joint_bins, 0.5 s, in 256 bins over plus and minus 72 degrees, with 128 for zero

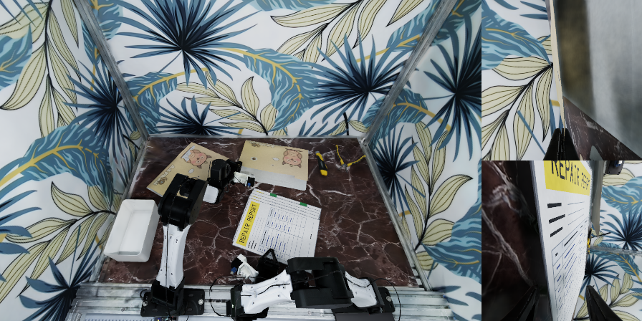R joints 93 130 78 -81 60 49, 129 -17 52, 87 -29 -39, 36 -14 92, 50. L joints -20 129 65 46 12 95, 531 81 62, 80 -51 -31, -25 17 -95, 3. Camera -105 79 896, 62 0 -79, -1 -100 -1

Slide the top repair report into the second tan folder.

128 128 128 128 128 128 139 126 120 134 101 120 118 0
